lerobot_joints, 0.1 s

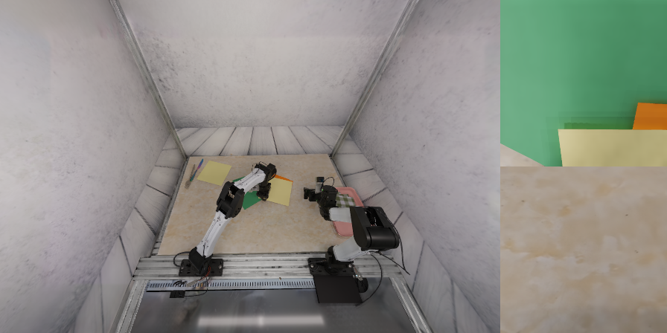R joints -1 88 26 35 -3 0, 391 -309 74, 88 2 -48, 1 -100 -2, 93. L joints -39 143 127 -72 8 -109, 369 -19 21, -6 -12 -99, 94 -34 -2, 30. Camera -139 71 880, 67 0 -75, -1 -100 -1
{"right_j1.pos": -1.4, "right_j2.pos": 87.7, "right_j3.pos": 25.6, "right_j4.pos": 34.9, "right_j5.pos": -2.9, "right_j6.pos": -0.5, "right_grip.pos": 100, "left_j1.pos": -38.9, "left_j2.pos": 143.2, "left_j3.pos": 127.4, "left_j4.pos": -72.3, "left_j5.pos": 8.0, "left_j6.pos": -109.3, "left_grip.pos": 32}

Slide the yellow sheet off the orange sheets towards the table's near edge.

{"right_j1.pos": -1.4, "right_j2.pos": 87.7, "right_j3.pos": 25.6, "right_j4.pos": 34.9, "right_j5.pos": -2.9, "right_j6.pos": -0.5, "right_grip.pos": 100, "left_j1.pos": -38.9, "left_j2.pos": 143.2, "left_j3.pos": 127.3, "left_j4.pos": -71.8, "left_j5.pos": 8.0, "left_j6.pos": -109.4, "left_grip.pos": 32}
